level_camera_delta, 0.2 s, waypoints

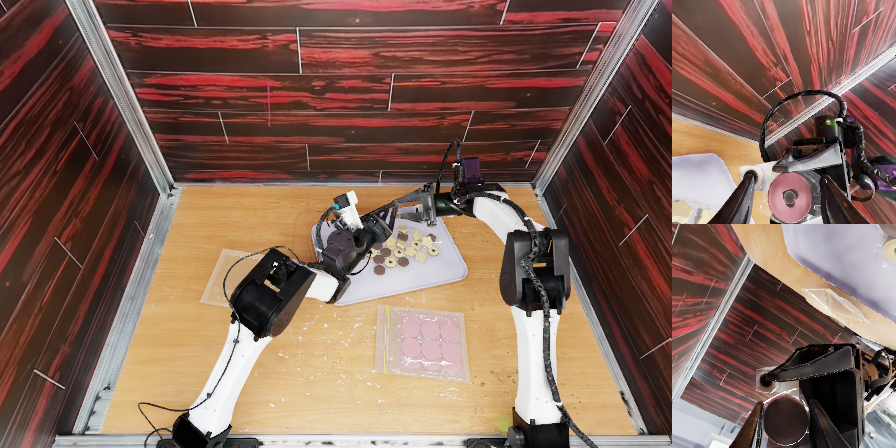R 150 735 637, -98 21 5, 7 53 -85, 29. L 128 731 634, 63 -21 75, 32 -81 -50, 44. Camera 899, 0 78 63, 100 0 0

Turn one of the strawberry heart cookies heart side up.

R500500500500500500497 L501502500499500501494
